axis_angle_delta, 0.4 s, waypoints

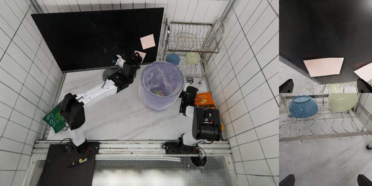R 388 -356 85, 90 -13 -43, -15 -99 -1, 93. L 460 -9 276, 94 -13 -30, 22 -42 88, 92. Camera -139 -42 955, 48 0 -88, 0 -100 0

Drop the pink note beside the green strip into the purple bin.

right position: 0.0 0.0 0.0
left position: 0.8 -0.7 -0.8; rotation: -0.89 -0.41 0.20 0.4; gripper: 9.3
